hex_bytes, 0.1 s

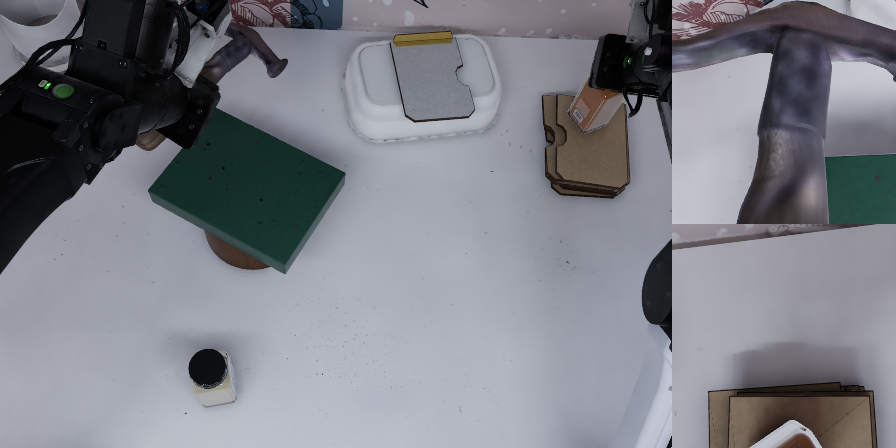R 408 679 590, 9 79 61, 99 0 -15, 44. L -135 585 465, 20 71 68, 85 22 -48, 31. Camera 833, 4 89 45, 100 -4 0

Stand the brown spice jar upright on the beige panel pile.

8118128227FC7FE80DFFF800800800800800800FE7
